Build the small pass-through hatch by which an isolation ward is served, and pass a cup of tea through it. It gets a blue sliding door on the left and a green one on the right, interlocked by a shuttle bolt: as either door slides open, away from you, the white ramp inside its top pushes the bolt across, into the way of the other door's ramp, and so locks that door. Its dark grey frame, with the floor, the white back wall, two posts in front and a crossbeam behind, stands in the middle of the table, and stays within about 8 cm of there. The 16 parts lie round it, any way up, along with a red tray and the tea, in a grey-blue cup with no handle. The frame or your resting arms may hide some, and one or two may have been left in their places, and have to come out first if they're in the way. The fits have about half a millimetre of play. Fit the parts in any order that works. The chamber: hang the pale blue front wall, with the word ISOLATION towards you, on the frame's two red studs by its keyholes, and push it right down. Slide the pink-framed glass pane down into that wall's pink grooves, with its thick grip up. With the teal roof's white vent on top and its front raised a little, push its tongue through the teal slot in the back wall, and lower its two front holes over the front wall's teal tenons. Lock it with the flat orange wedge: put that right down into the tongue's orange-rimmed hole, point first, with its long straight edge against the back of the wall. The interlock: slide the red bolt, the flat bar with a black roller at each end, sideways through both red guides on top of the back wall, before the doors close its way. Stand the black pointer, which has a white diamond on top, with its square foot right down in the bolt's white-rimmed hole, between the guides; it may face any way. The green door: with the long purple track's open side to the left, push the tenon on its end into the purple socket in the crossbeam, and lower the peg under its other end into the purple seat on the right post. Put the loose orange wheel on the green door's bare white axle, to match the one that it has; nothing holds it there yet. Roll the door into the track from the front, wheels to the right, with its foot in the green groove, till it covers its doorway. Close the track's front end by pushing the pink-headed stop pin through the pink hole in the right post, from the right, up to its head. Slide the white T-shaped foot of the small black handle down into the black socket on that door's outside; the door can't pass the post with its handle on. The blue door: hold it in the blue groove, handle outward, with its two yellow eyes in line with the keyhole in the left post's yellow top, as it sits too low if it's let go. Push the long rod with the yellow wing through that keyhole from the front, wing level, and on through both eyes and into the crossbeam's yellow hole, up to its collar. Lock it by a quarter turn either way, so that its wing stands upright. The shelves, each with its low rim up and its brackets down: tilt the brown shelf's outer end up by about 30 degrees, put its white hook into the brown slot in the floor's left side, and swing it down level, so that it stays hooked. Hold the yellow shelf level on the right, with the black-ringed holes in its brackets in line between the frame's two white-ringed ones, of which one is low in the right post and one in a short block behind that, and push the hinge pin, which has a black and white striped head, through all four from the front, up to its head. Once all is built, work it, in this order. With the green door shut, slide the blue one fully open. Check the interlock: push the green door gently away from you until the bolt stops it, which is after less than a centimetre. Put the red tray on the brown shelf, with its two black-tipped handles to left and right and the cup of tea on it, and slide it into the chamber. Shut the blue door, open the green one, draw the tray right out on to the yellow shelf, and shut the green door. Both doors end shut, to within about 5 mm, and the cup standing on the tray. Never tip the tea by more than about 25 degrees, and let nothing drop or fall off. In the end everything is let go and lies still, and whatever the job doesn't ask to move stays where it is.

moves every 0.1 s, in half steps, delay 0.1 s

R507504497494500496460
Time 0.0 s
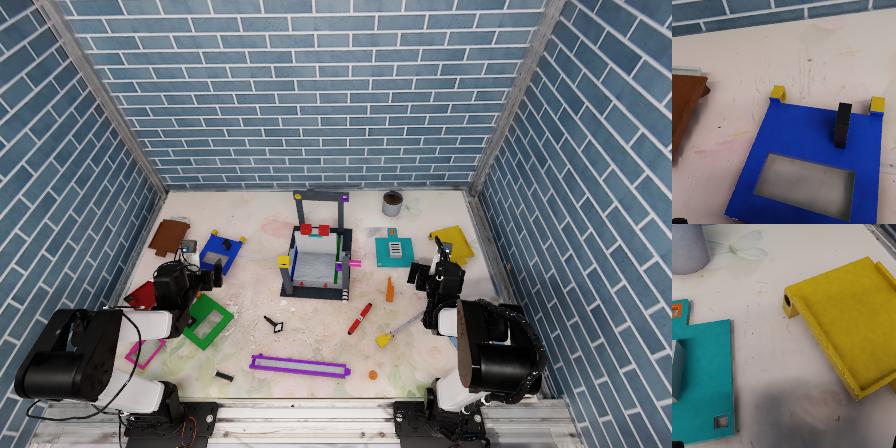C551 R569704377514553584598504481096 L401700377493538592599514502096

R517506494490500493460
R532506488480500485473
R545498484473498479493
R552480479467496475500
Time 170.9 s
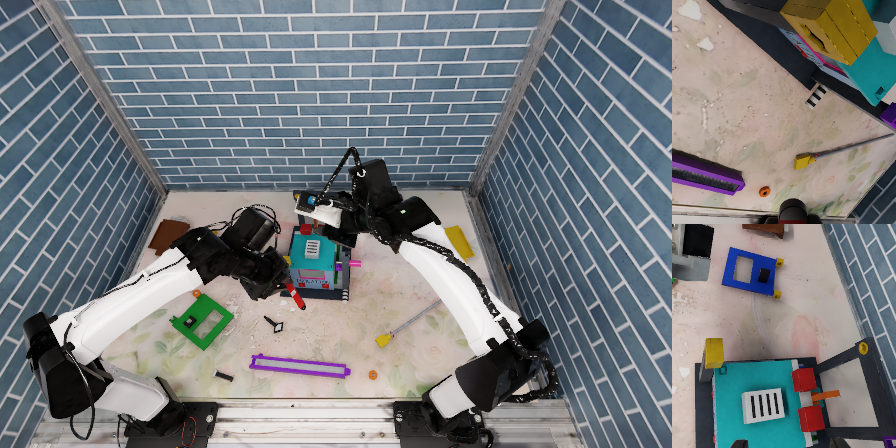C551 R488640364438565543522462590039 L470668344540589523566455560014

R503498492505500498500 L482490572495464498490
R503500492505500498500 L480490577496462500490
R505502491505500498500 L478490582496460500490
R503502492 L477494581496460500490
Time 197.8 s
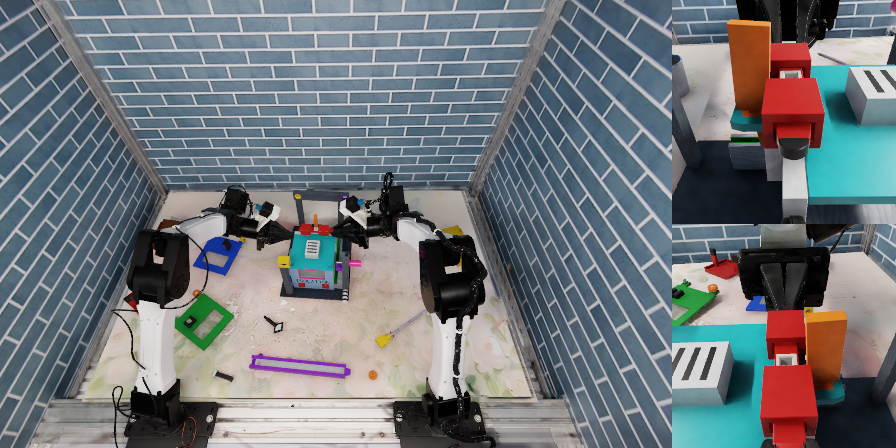C551 R496682391406534507508503600014 L467691394598518493493500400000

R496498500
hold
hold
hold
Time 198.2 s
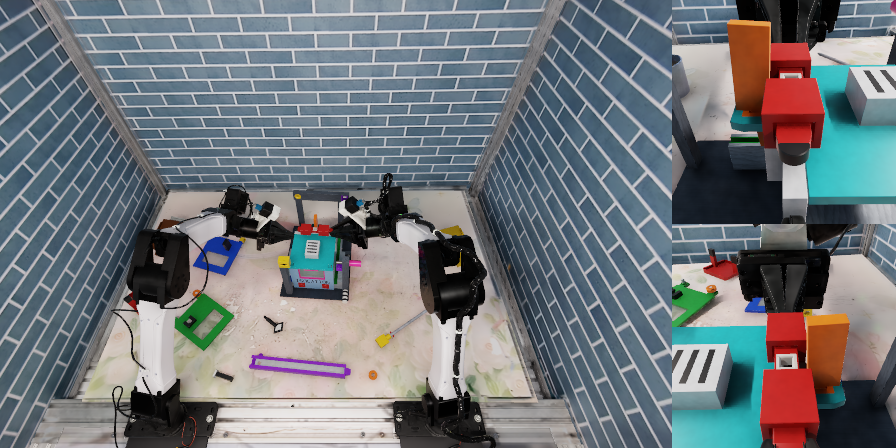C551 R495682391406534507509502600014 L467691394598518493493500400000

hold
R500498500500500500514 L500500500500500500490
R500498500500500500514
R499500498498498501509
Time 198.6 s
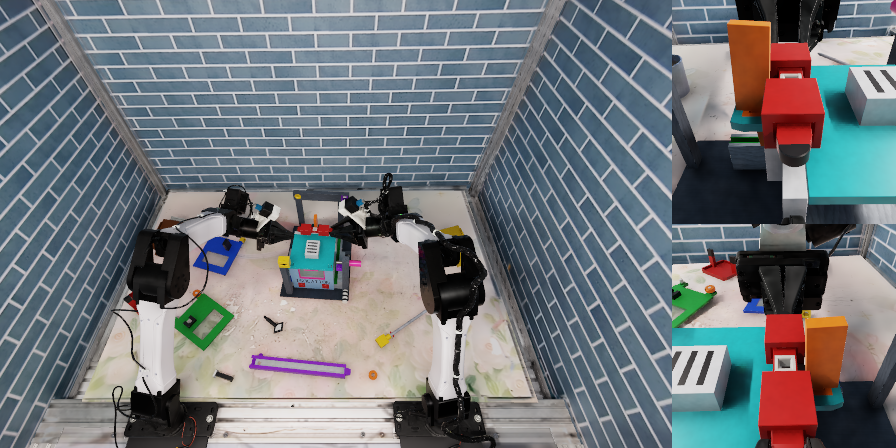C551 R495681391406534508509500600027 L467691394598518493493500400000

R500502496
R500504496
R498504496
R510500498 L486500502
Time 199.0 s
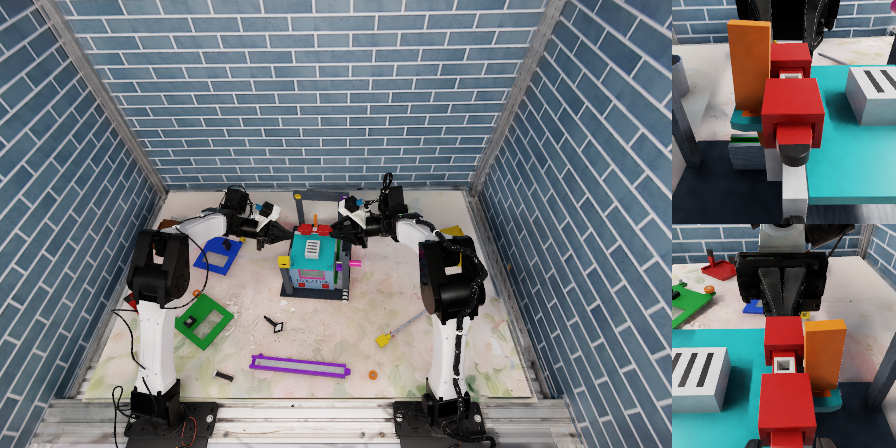C551 R495682391406534508509501600027 L467691394598518493493500400000

R522496499 L474500505
R530492499 L457494506
R538490501 L445492510
R547488496 L441502509497496499500
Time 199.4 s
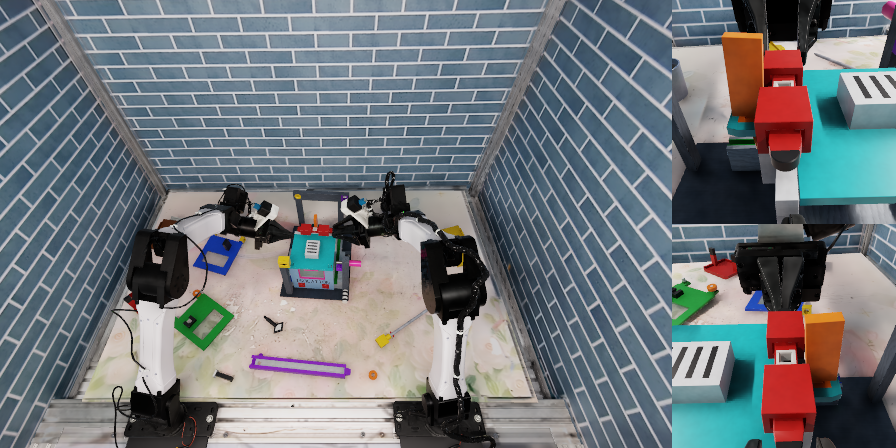C551 R499681391407535508509502600027 L464687394598519493492504400000

R553486491 L446518502491498500500
R536478484492496501500 L467530495487500499500
R515472476483494501500 L483526497488500499500
R477468458477490497500 L491524495490500498500
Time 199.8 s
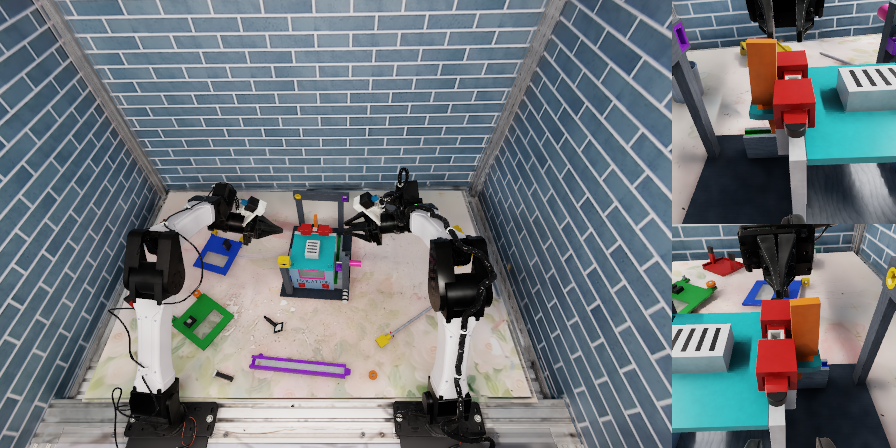C551 R506678391407536508510503599027 L458687395598519494493504400000

R451464445473486493500 L491522500493500499500
R436464437471484489500 L491522500491500500500
R432468432472486482500 L492522501491500500500
R438476431474488477500 L493520503493498499500
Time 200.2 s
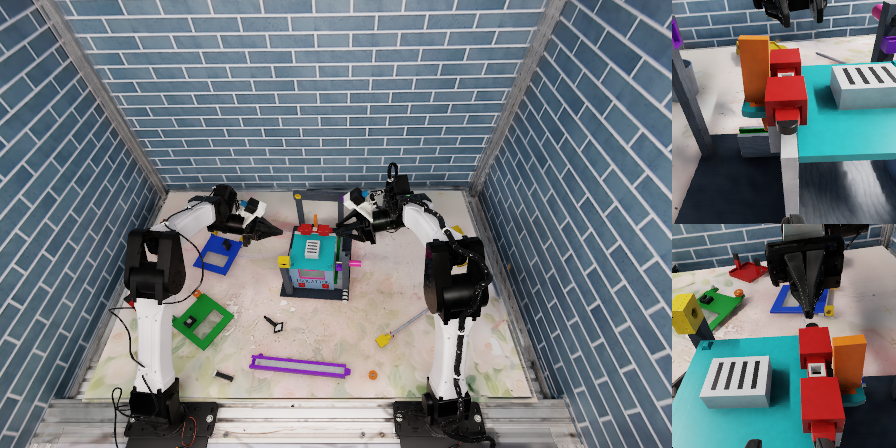C551 R496672384408539496501513599027 L458688394598518493492503400000

R443486432475490474500 L494512505
R445494433478492470500 L495504504
R448500429478492466500
R454502433481494467500
